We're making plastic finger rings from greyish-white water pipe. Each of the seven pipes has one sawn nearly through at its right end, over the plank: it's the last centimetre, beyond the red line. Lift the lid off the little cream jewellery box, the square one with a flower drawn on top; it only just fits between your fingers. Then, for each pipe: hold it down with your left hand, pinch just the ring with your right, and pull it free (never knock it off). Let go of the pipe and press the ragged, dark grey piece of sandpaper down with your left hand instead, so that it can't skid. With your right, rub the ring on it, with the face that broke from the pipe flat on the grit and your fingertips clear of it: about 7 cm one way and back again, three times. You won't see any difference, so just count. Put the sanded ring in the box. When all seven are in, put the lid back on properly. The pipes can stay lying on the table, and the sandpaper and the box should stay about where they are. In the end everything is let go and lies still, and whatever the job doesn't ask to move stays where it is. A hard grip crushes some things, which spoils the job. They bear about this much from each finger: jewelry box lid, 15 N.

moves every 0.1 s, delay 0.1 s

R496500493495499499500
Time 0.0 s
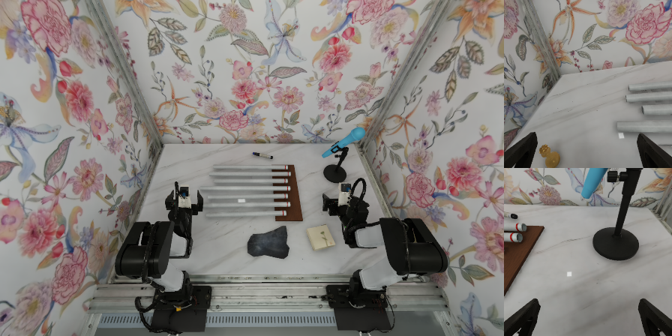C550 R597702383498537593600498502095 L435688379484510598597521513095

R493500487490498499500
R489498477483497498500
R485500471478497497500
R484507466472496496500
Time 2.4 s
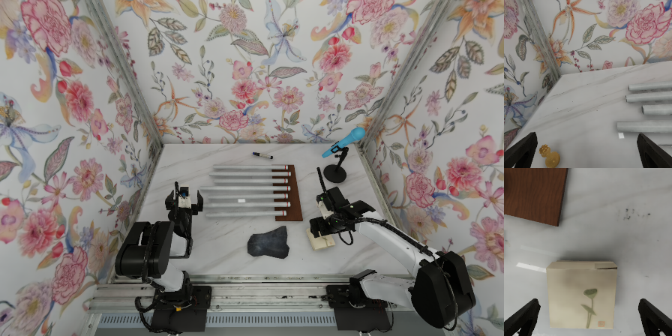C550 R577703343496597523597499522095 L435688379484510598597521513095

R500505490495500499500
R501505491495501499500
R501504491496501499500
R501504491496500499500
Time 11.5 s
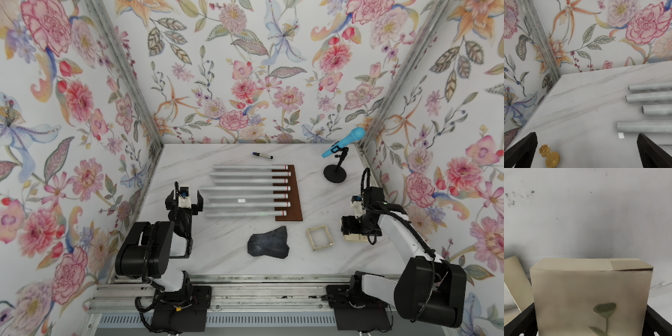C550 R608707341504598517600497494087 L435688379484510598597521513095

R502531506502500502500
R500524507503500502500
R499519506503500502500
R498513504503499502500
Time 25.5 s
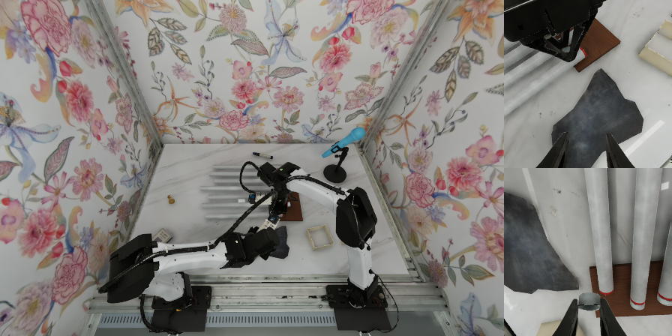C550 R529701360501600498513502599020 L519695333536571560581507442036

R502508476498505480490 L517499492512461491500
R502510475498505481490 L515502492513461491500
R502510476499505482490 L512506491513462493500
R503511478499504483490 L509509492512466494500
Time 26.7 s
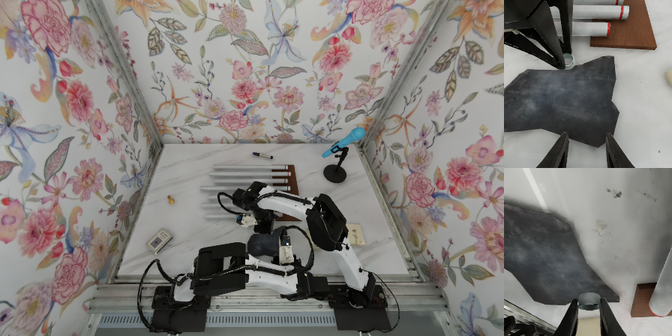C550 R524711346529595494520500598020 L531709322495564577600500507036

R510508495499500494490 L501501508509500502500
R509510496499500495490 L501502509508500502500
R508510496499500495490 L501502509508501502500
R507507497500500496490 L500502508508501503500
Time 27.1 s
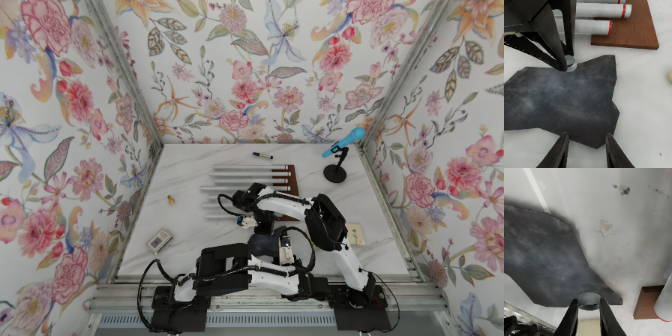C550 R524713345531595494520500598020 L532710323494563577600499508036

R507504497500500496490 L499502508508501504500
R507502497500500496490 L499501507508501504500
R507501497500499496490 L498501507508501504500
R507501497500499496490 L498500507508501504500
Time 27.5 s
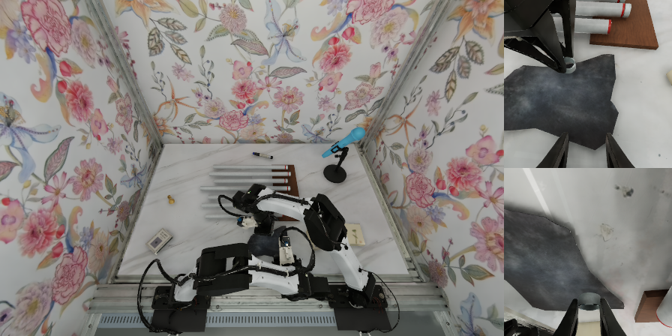C550 R525714345531595494521500598020 L532711323495563577600498508036

R506501497499499496490 L498500507508501504500
R505500498499500497490 L498499506507501504500
R504500498 L499498504506501503500
R503499498 L499496503504501502500
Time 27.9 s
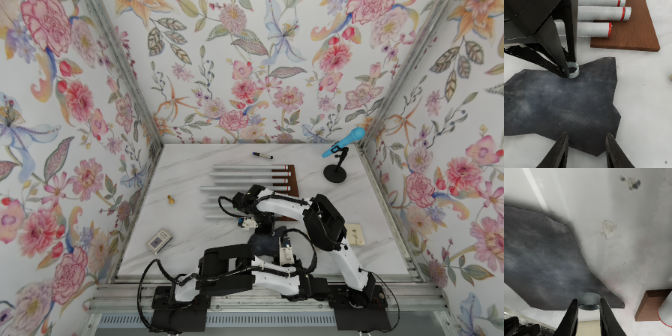C550 R526715345533594494520499598020 L532711324494560580600500508036

R502499499 L500497501
hold
hold
hold
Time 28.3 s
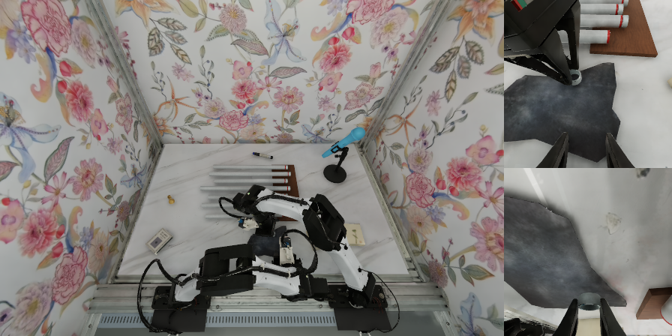C550 R526714344535594493520500598020 L532710325493557582600501508036

hold
hold
R498499501
R498499501
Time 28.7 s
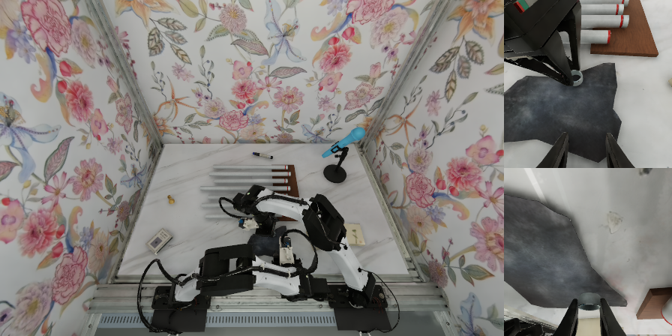C550 R527715344535593493520500598020 L532710325493557582600501507036

hold
hold
hold
hold
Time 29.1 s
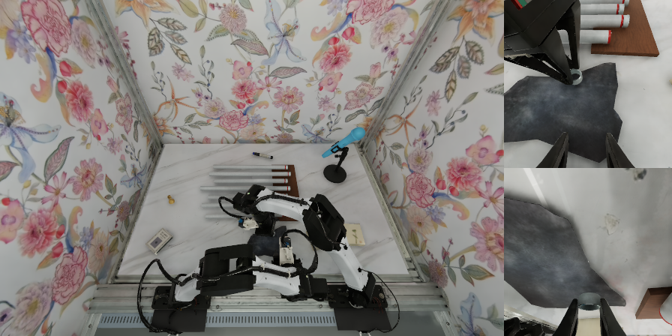C550 R526714344534594493520500598020 L531710325493557582600502507036

R500502500
R500505500
R500507500
R500510500
R500510500
R500511500
R501511499
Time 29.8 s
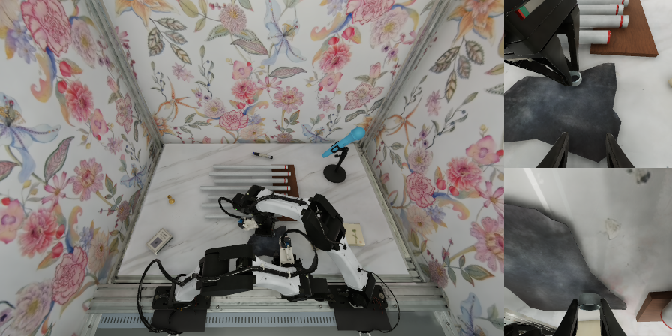C550 R526716344535594493520500598020 L532710325493557582600502507036

R501510499
R501508499
R500506500
R500506500
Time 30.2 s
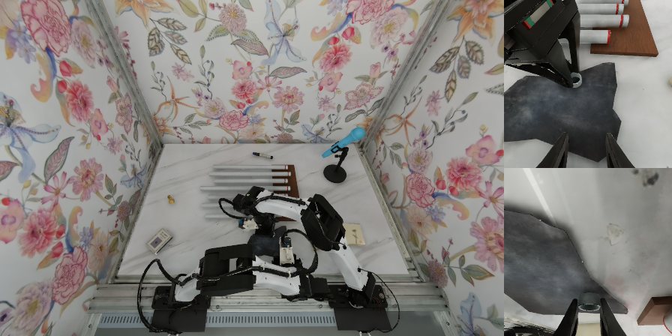C550 R526717344535594493520500598020 L532710325493557582600502507036

R501506500
R501505499
R501505499
R501505499
R501505499
R501505500
R501505499
R501505499
R501505499
R501505499
R501497500
R501490499
R501490499
R501491499
R501491500
R501491500
R501491499
R501491499
R500491500
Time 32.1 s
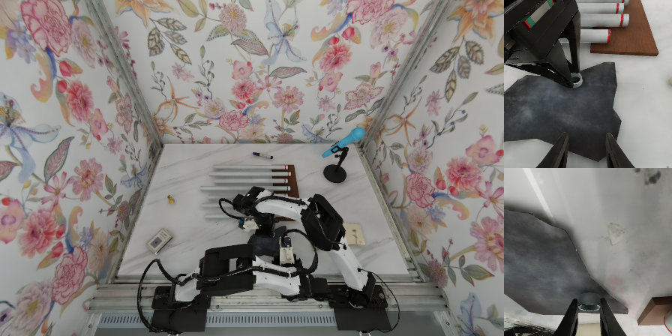C550 R526717344535593493520500598020 L532710325493557582600502507036

R499492501
R498494502
R499496501
R499496501
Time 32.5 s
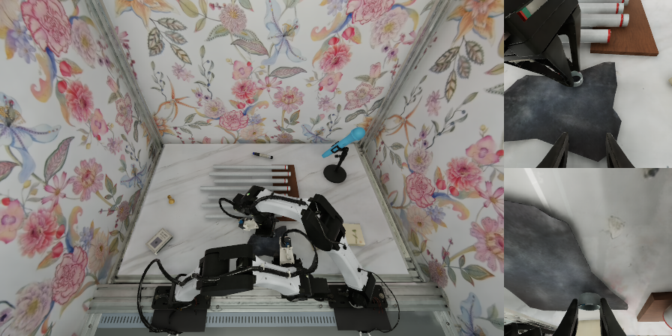C550 R527716344535593493520500598020 L532710325493557582600502507036

R499497501
R499497501
R498497501
R499497501
R499499501
hold
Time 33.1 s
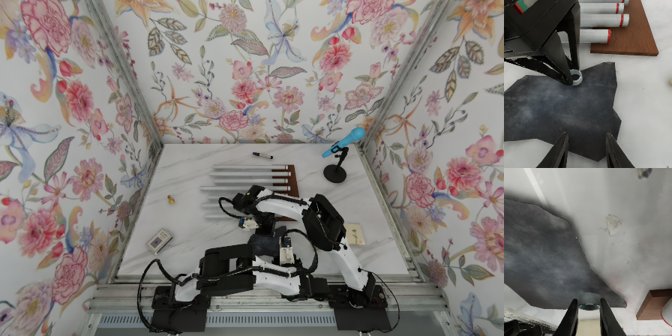C550 R526715344535594493520500598020 L532710325493557582600502507036

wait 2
R500502500
R500503500
R500505500
R500505500
R500506500
R500506500
R500506500
R500506499
R500506499
R501505499
R501504499
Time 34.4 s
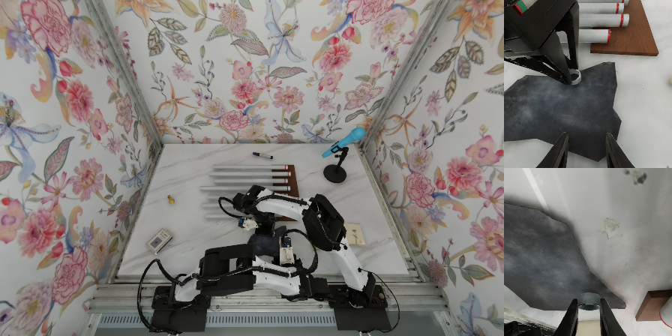C550 R526715344534594494520499598020 L532710325493557582600502507036

R501503499
R501503500
R501502500
R501502499
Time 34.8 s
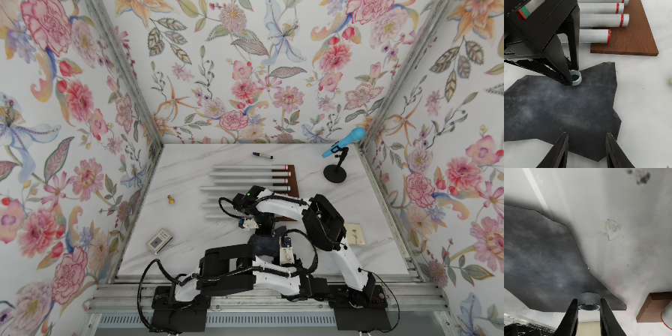C550 R526716344534594494520499598020 L532711325493557582600502507036

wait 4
R500502500 L501507500
R500504500 L503514501
R500506500 L503519501
R500508500 L502520500
R500509500 L501519499
R500509500 L500518498
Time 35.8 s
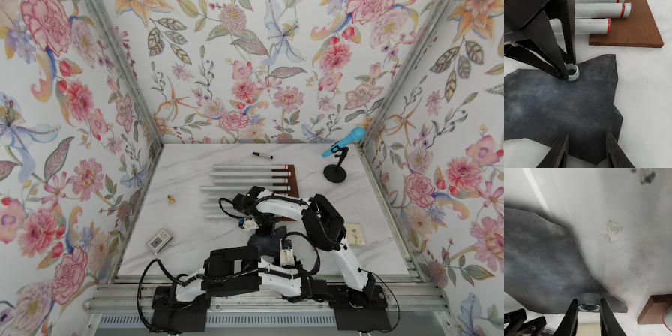C550 R526716344534594494520499598020 L532715325493557582600502507036

R495507492500497499490 L498515499
R490506485500494499490 L497512499
R484506475500490499490 L496512499
R479506468499489500490 L496512499
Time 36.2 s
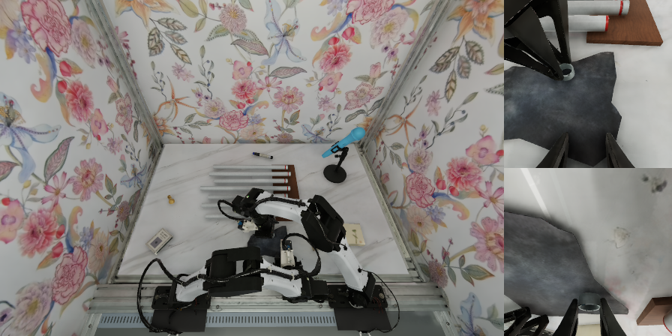C550 R525717343535594496517497599020 L533716325493557582600501507036

R477506463498488500490 L496512499
R477506461497488501490 L496512499
R479506461496489501490 L496511498
R481506462496490501490 L497511497
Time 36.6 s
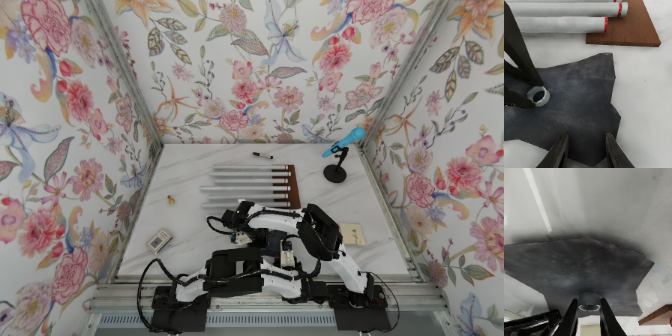C550 R519717334536593503502495600020 L533716325494555583600501506036

R493506484496498501490 L497511498497499501500
R504506507496506501490 L496511498496499501500
R508506514496509501490 L497511498496499501500
R513506524497511501490 L496511498496499501500
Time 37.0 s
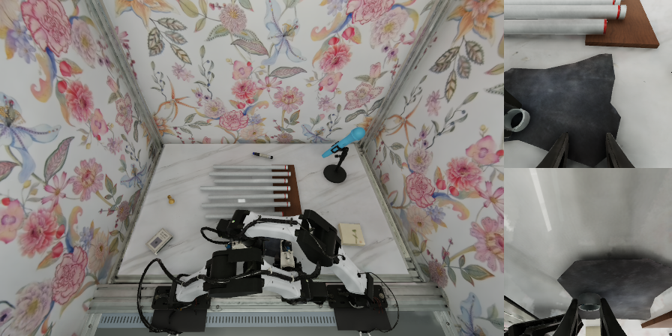C550 R516717328535594502498498600020 L533716325495554584600500506036

R518506532500512499490 L496511498496499501500
R523506538501513498490 L496511498496499501500
R527506542502513497490 L496511498496499501500
R528506538502512497490 L496511498495499501500
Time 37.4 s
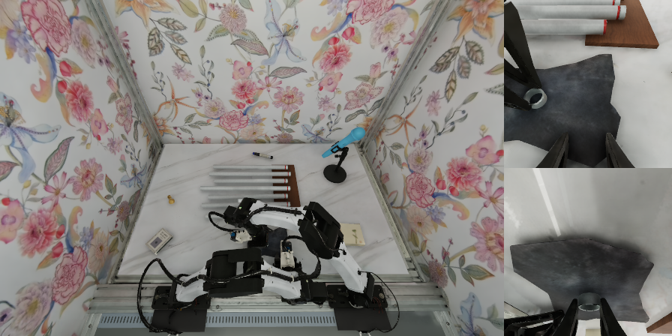C550 R520717336532595495511502599020 L533716325495554584600500506036

R526506532501511497490 L496511498495499501500
R510506510501502497490 L496511498495499501500
R496506491501494496490 L496511498495498501500
R491506484501492497490 L496511498495498501500
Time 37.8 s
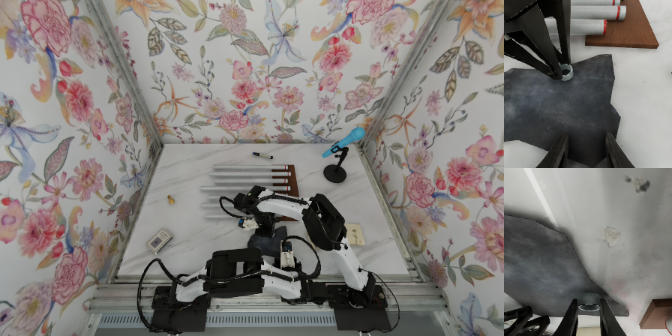C550 R526717344531595492522501598020 L533716325495554584600500506036

R486506475500490497490 L496511498495499501500
R484506472499490498490 L497511498495499501500
R483506468499489499490 L496511498495499501500
R482506466498488499490 L496511498495498501500
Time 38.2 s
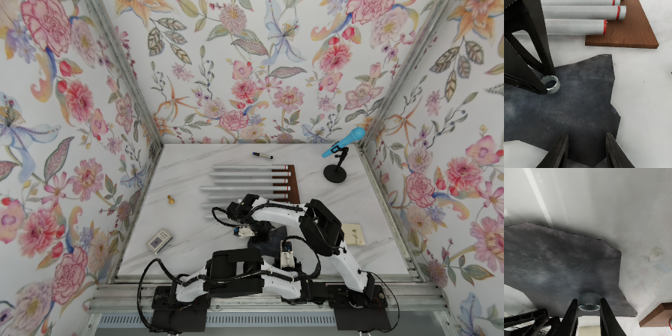C550 R521717338535594499510497599020 L533716325495554584600500506036

R483506464498489499490 L496511498495498501500
R483506462497489500490 L496511498495499501500
R495506485497498500490 L496511498495499501500
R507506510497506500490 L497511498495499501500
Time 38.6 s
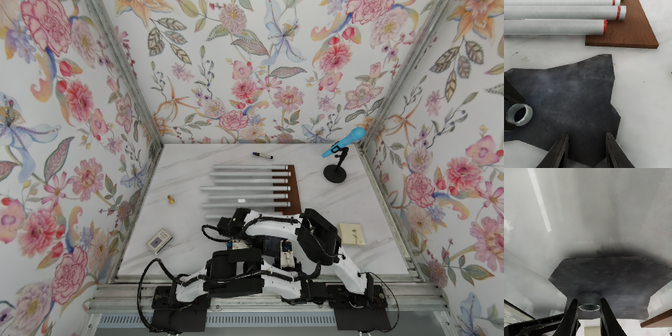C550 R516717329535593505496496600020 L533716325495554584600500506036

R509506516496509501490 L496511498495499501500
R514506524497511500490 L496511498495498501500
R519506532500511499490 L496511498495498501500
R524506537501512498490 L496511498495499501500
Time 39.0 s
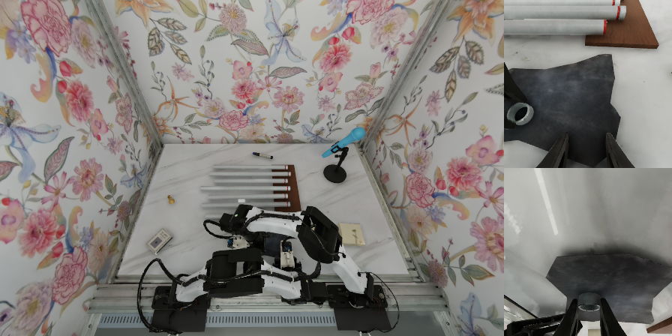C550 R517717331533594498504501600020 L533716325495553584600500506036

R528506540502513497490 L497511498495499501500
R531506541503512496490 L496511498495499501500
R531506538502511495490 L496511498495498501500
R514506514502502495490 L496511498495498501500
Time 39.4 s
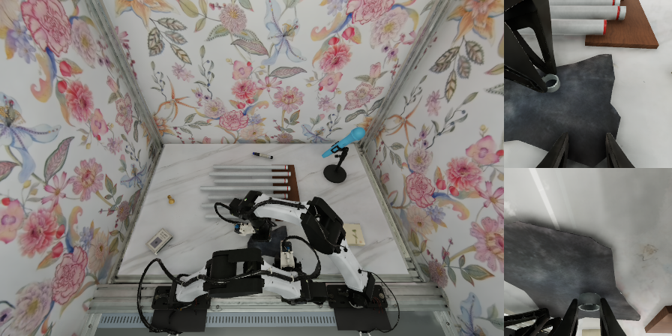C550 R523717341530595492519502598020 L533716325495553584600500506036

R497506491502494495490 L496511498495499501500
R491506482501491496490 L497511498495499501500
R485506473499489497490 L496511498495499501500
R485506472498490498490 L496511498495499501500
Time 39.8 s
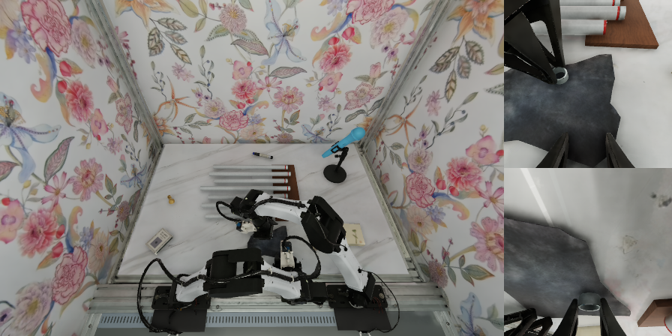C550 R523717342534594497516498599020 L533716325495553584600500506036

R485506470498490498490 L496511498495498501500
R483506466498489499490 L496511498495498501500
R483506463497488499490 L496511498495499501500
R484506463497489499490 L497511497495499501500
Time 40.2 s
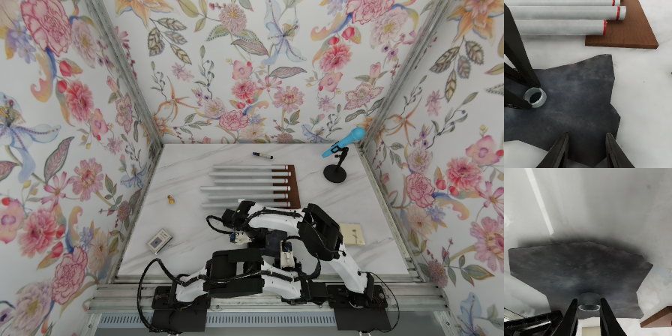C550 R518717333535594502503496600020 L533716325495553584600500506036

R496506486497498499490 L496511498495499501500
R508506510497506500490 L496511498495499501500
R512506520498509499490 L496511498495499501500
R517506529499511499490 L496511498495499501500
